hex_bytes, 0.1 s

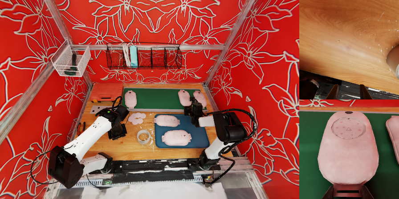R 327 799 571, -3 53 85, 100 -1 4, 37. L -170 738 293, 1 100 0, 93 0 37, 31. Camera 856, 2 78 63, 100 -2 0

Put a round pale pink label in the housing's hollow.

7C47FC80E8037D97FFBBD800800800800800800AB5
